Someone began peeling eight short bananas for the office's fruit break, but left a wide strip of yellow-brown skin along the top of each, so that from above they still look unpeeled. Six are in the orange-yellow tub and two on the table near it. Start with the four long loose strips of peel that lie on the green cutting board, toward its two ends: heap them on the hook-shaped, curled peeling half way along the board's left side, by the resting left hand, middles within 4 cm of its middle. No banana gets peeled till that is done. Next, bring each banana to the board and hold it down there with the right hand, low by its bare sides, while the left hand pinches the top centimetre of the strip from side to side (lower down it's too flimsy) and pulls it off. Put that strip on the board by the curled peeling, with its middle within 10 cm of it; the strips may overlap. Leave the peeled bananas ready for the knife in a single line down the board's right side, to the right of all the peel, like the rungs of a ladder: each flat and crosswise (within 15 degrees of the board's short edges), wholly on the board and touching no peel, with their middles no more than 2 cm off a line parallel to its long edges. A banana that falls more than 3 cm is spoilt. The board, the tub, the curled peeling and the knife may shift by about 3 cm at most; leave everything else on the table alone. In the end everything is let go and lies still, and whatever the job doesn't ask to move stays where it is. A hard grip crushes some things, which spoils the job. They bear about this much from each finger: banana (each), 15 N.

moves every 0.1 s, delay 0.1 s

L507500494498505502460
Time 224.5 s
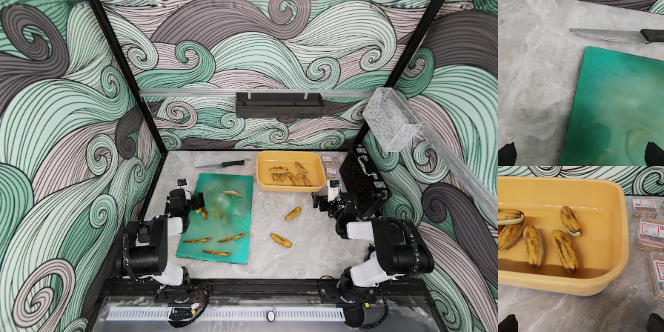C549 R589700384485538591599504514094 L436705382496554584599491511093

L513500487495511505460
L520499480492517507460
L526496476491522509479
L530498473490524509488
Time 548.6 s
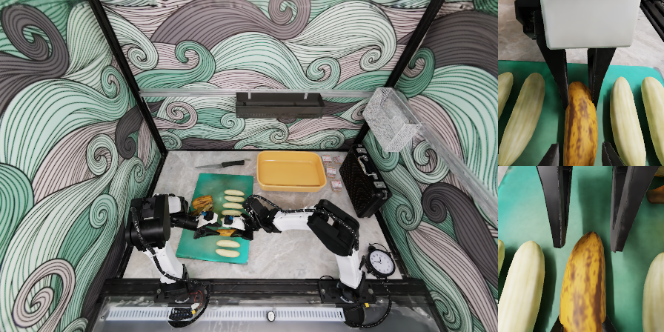C549 R484717339425566496496502600024 L473709340589546496495499400030

L508503499501503494500
L507504500500501496500
L506506501500500496500
L505508502500500497500
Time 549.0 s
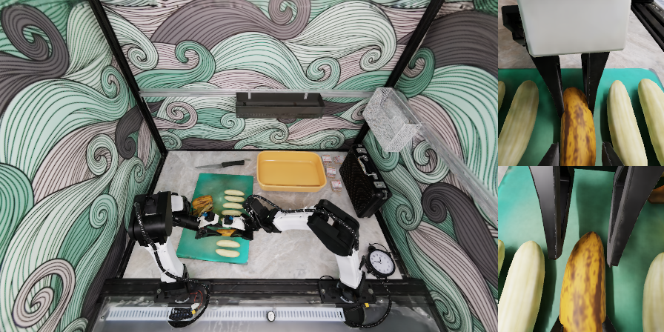C549 R484717339425566496496502600024 L474710340589544493492501400030

L504507501500500497500
L503505500500499497500
L503504500499499497495
L503503500499499497495
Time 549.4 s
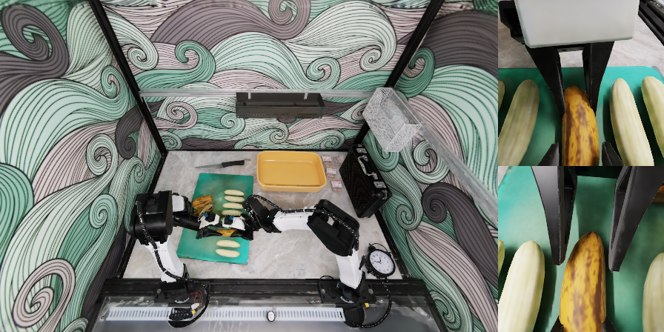C549 R484717339425566496496502600024 L474711340589544493492501400029

L503502501499499497495
L503502501499499497495
L502502500499499497495
L502501500499500498495
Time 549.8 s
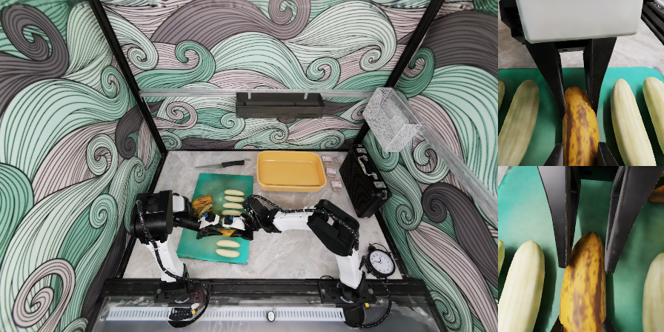C549 R484717339425566496496502600024 L475712340590543494493501400022

L501501500500500499495
L500500500500500500495
L500500500501500500495
L500500500500500500495
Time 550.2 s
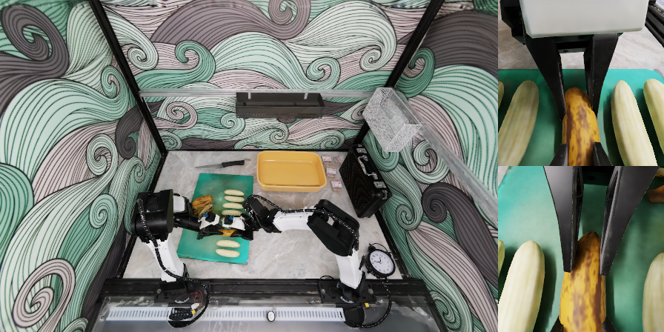C549 R484717339425566496496502600024 L475712340591542494493500400016

L500500500500500500495
L500500500500500500495
L500500500500500500495
L500500500500500500508
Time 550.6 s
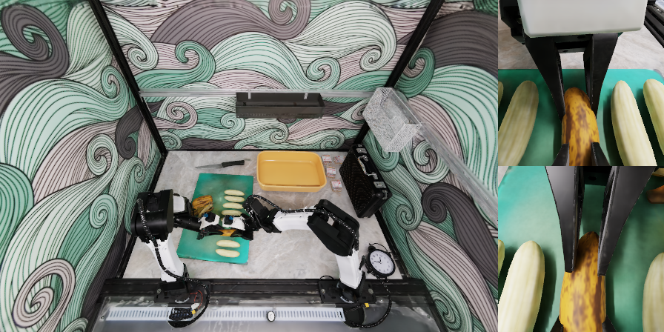C549 R484717339425566496496502600024 L475712340591542494493500400014

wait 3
R500502500 L499496500
R500503500 L499493500
R500504500 L499490500
R500503500 L499487500
R500503500 L495482500500499501500
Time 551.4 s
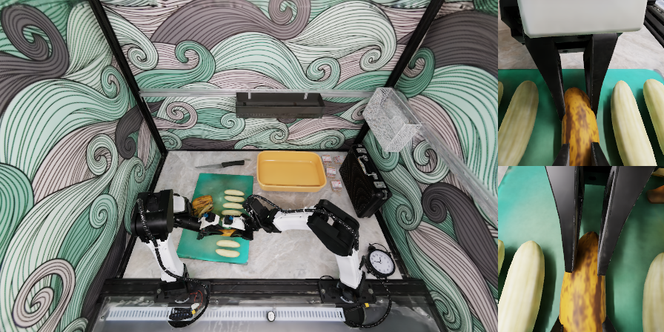C549 R484717339425566496496502600024 L475712340591542494493500400014

R500503500 L491478500500497501500
R500503500 L484478500500490504500
R501503500 L478481500500484507500
R502500499 L475485499499479510500
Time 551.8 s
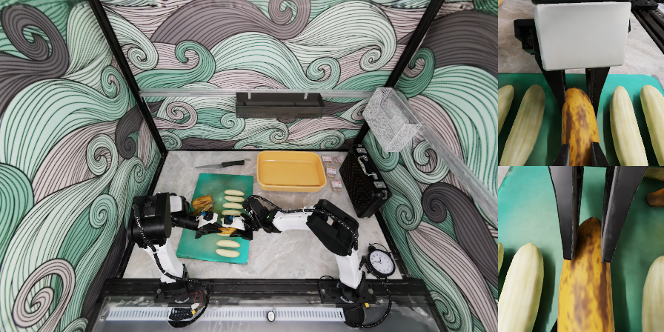C549 R483717339424565496495501600024 L472706340590543501501501400014

R502496499 L475490501498478511500
R502492499 L474491515497482510500
R502488499 L472491528497486507500
R502488499 L477494527498491505500
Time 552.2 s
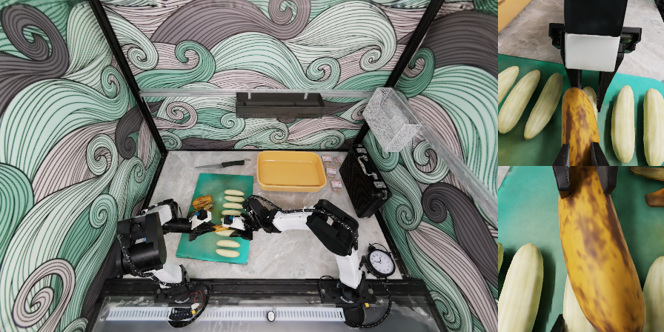C549 R483717339424565496495501600024 L466701342586548518520501402014

R504485500 L476495532499493504500
R505483502500502499500 L476499532498494504500
R506481502 L473499538498493504500
R505481503 L478499529498494504500
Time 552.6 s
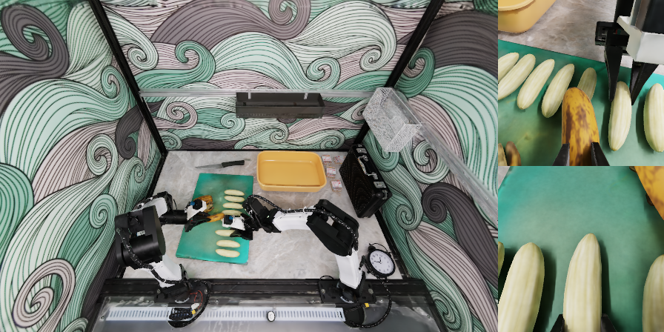C549 R484717339425566495495502600024 L459699353584549524527502404014

R505482504501504500500 L478500528498494503500
R505483505501505500500 L476502531498494503500
R506483507501506501500 L471502539499493503500
R506483507502506501500 L476501530499494503500
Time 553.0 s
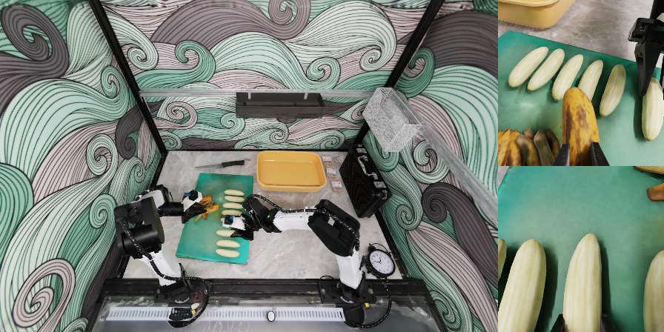C549 R484717339425567496497503600024 L453699363583549528532500405014

R504485506502505501500 L477502530500494503500
R503487507502504501500 L476504532499493503500
R503488507502503501500 L474505537500493503500
R503489507502503501500 L477504529501494504500
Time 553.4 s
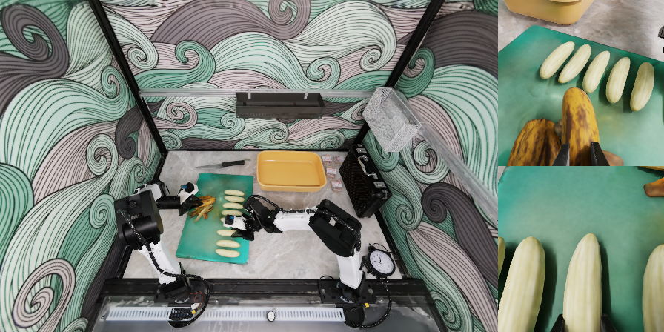C549 R485717339426567497498503600024 L448700372581549532537499407014

R503491507502503501500 L482509521501495504500
R503492507502503502500 L486514515501497503500
R503493507502503501500 L486518515501497503500
R503494507502503501500 L487515514501498504500
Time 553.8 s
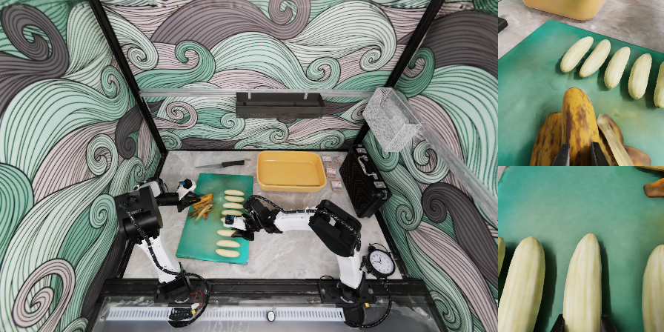C549 R485717339425566497498503600024 L446704376581549533539498408014

R503494506501503501500 L488511512502498504500
R503495506501503501500 L489508510503498504500
R503496506501503500500 L490510508503498504500
R503496506501503500500 L491511507502498504500
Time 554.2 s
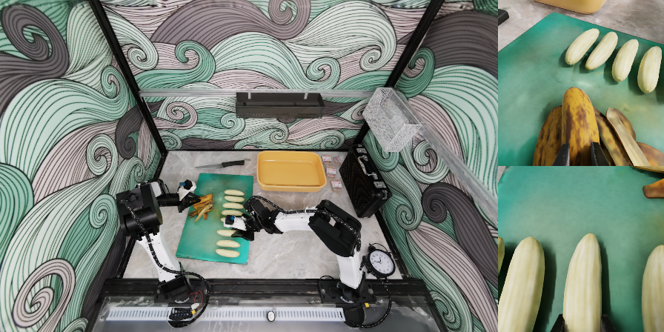C549 R485717339425566497498502600024 L445707377580549534540499408014

R503497506501503500500 L492513505501498503500
R503498506501503500500 L493514503500499503500
R503498506501503500500 L493513502500499503500
R503498506501503500500 L493509502500499503500
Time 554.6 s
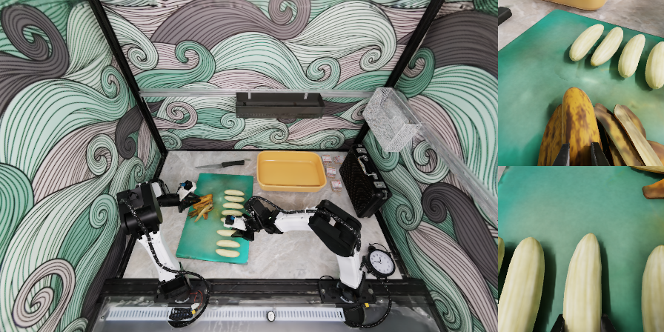C549 R485717339424565497498502600024 L444709378580549535540499408014

R503498506501503499500 L493506502500499503500
R503498506501503499500 L493505501500499503500
R503498506501503499500 L493505501500499503500
R503498506 L493505501500499503500
R503498505 L494505501500499503500
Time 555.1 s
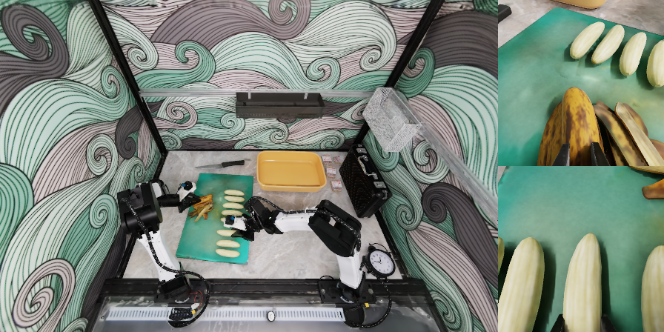C549 R485717339424565498498502600024 L444709378580549535541500409014

R503498505 L496504501
R503498504 L498503501
R503498504
R502498503
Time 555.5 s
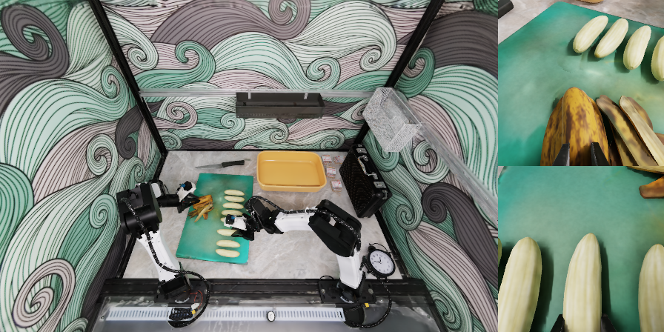C549 R485717340424565498499502600024 L443711378578551536541501409014

R502498502
R501498500
R500498498
R500498497
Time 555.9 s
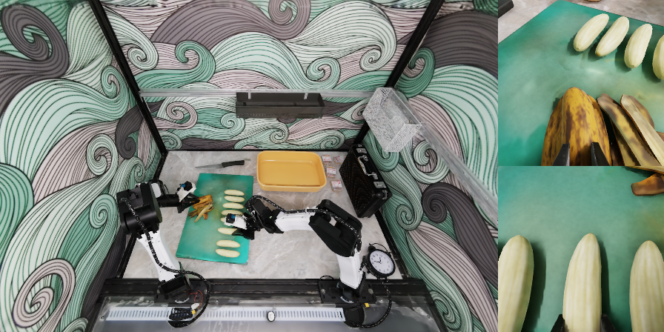C549 R486717341425566501501501600024 L443711378578551536541501409014

R500498497
R499498497
R499498497
R498499497
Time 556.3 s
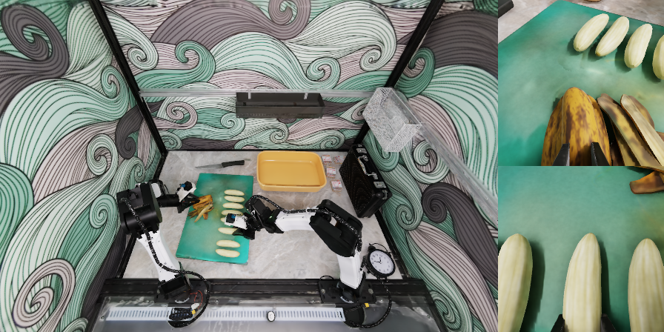C549 R486717341425567501502501600024 L443711378578551536541501409014

R499499498
R499499498
R499499498
R499499498
R499499498
R499499498
R499499498
R499499498499499501510 L500499500500500500517
R499499498499499501510 L500499500500500500517
R498499498499499501506 L500500500500500500510
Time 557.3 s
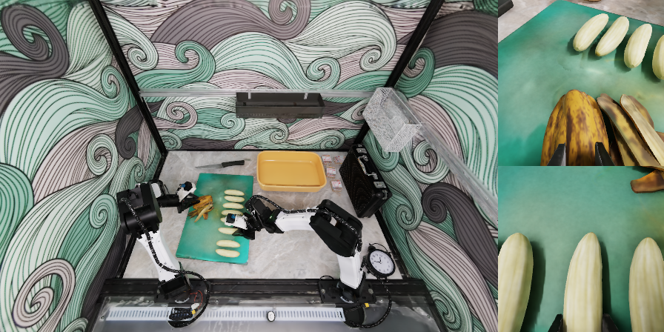C549 R486717340426567500501502600033 L443711378578551536541501409030

R497497500
R497497501
R497497501
R497488502 L500490500
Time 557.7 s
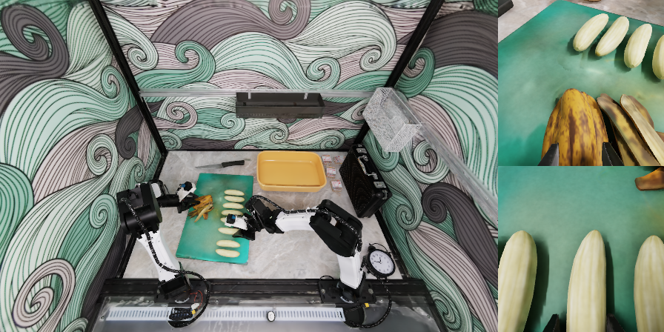C549 R486717340426567499501502600033 L443711378578551536541501409030

R498478502 L500481500
R498462502 L499469499
R496447503 L498458500
R502443503502501501500 L494458498501496503509
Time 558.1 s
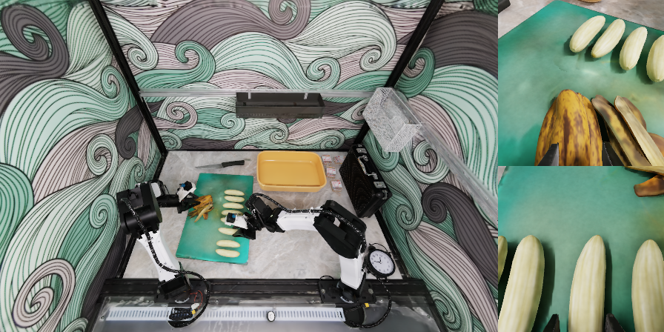C549 R486709340425566499500502600033 L443708378579551534541497409030

R510448502500502499500 L492464494500491506509
R517460501499503496500 L491475490497488507506
R529476501497505493507 L489484488495486508500
R538486501497508491507 L486488490495485509500
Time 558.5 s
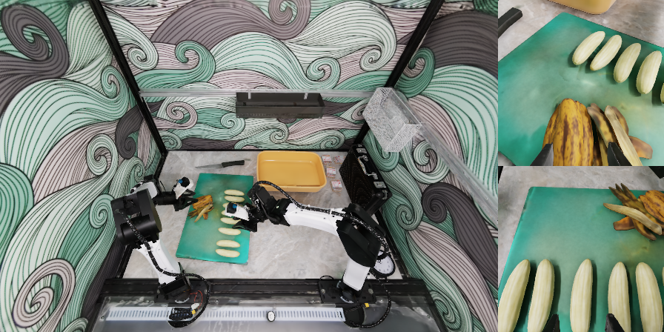C549 R489693341424565501503501600036 L442699374574555539548498413038

R546493501497509490500 L484490491495484510500
R551500501497510489500 L484489491495484510500
R552506501497511488500 L483488491496484510500
R553509502497511487500 L483489491496484510500
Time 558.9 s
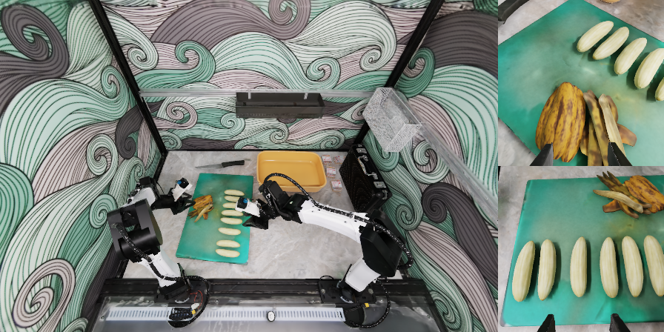C549 R502688341428569506511504599039 L439697370564563545560496420038

R537509501498508490500 L486491495498488509500
R537508501498507490500 L486491495497488509500
R540508501498507490500 L485491493497487509500
R549508500498509489500 L484490489496485510500
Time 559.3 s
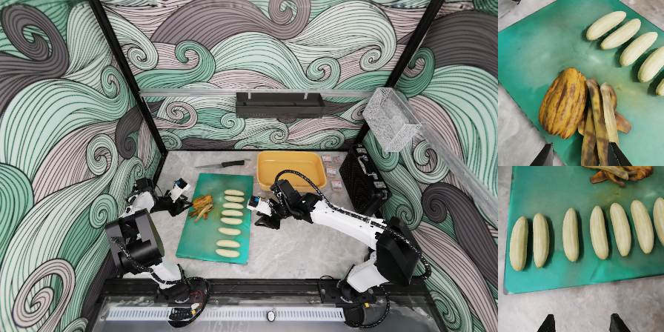C549 R514688341434574509519505598039 L437696366554569547569495428038

R538506502499507491500 L486490493498488508500
R537506500499507490500 L486490494498488508500
R540507500498507489500 L486493492497488508500
R549508499497508488500 L486492489496486509500
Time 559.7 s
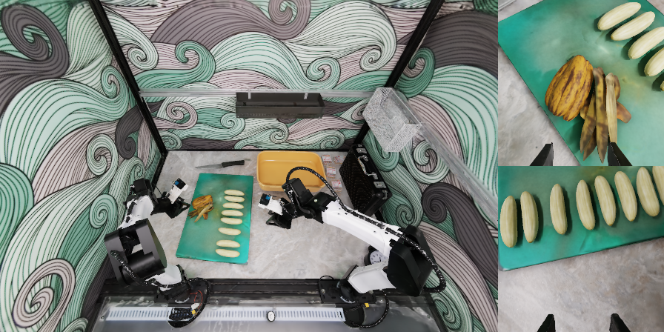C549 R525688342439578513527505596039 L434695364545574550577496436038

R539507500498506490500 L488491492498489508500
R538507498498506490500 L490493496500493506500
R541509497497506489500 L493496499500496504500
R549508497497508488500 L495497500500497503500
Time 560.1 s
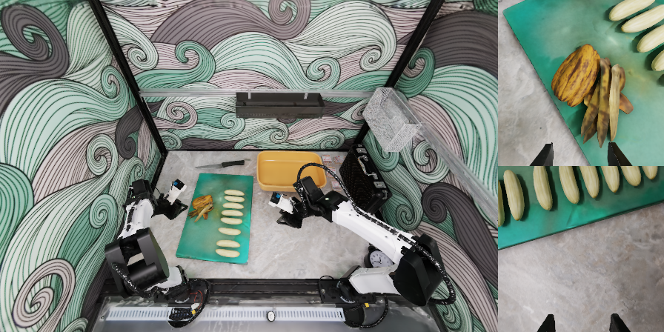C549 R536687343445582516534505594039 L432694362538577551581498441038

R539507498498506490500 L495496500501497503500
R536507496497505490500 L495495501502498503500
R535509496496504490500 L496495501502499503500
R536509496496505490500 L497495502502499502500
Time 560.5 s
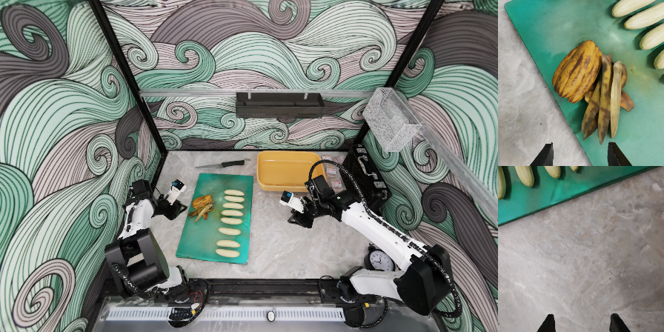C549 R547686343450585519542504591039 L432693361536578551582499443038

R534507497497504491500 L498496502
R528506495497503492500 L498497502
R520507495498501493500 L499498502
R517506496498501493500 L499498502
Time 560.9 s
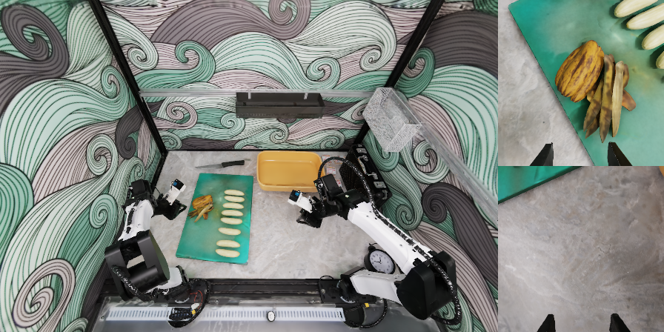C549 R555686344455587520546503588039 L431693361535578551583500443038

R516506496498501494500 L499498502
R517506497498502494500 L500498502
R516505497498502494500 L500499502
R515505497498501494500
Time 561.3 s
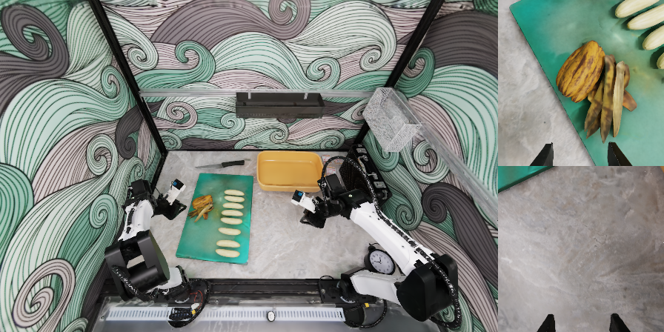C549 R558686343457588521548503588039 L431693361535578552583500444038

R515505497498501494500
R514505498498501494500
R511504498498501495500
R508504498498501496500
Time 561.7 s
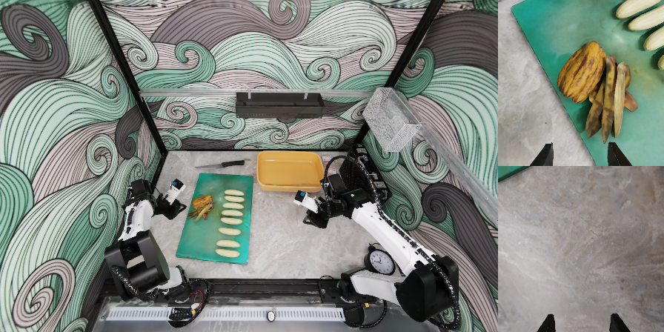C549 R560687343459589520549503587039 L431693362535578552583501444038

R507503498499500496500
R506503499499500496500
R506503499499500496500
R506503499499501496500
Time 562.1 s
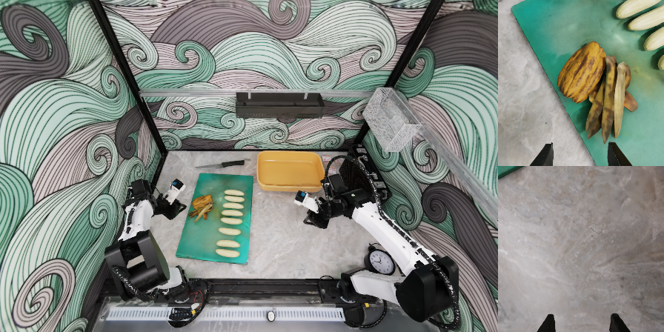C549 R561687343460589520549503587039 L431693362535578552583501444038

R505502500499501497500
R503502500
hold
hold
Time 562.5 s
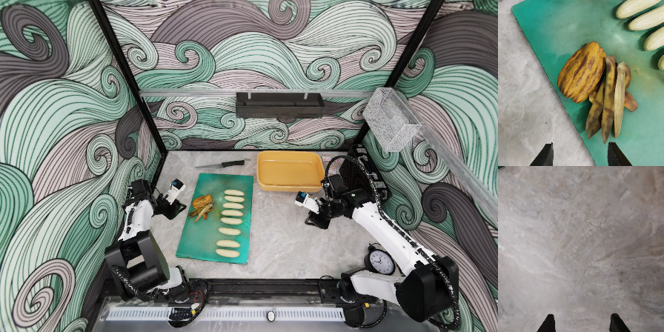C549 R562688343462591519550502587039 L431693362535578552583501444038

hold
hold
hold
hold
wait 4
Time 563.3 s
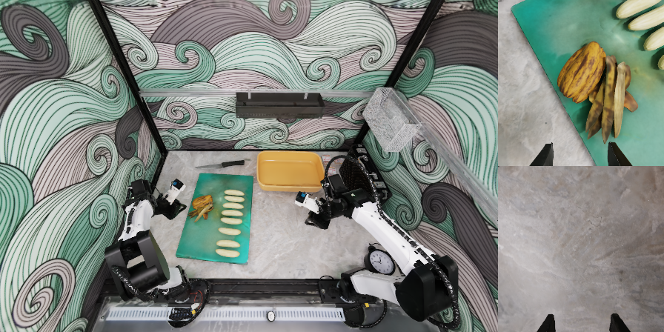C549 R562688343463591519550502587039 L431693362535578552583501444038

hold
hold
hold
hold
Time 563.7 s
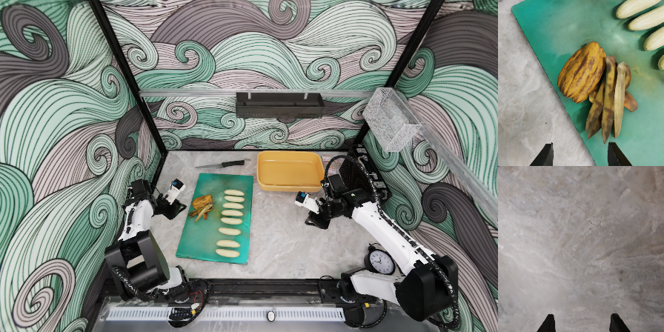C549 R562688343463591519550502587039 L431693362535578552583501444038

hold
hold
hold
hold
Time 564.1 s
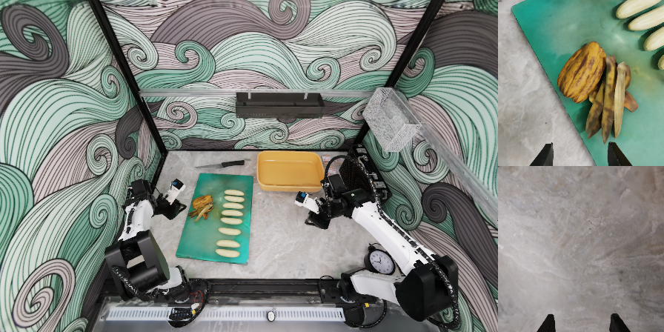C549 R562688343463591519550502587039 L431693362535578552583501444038

done
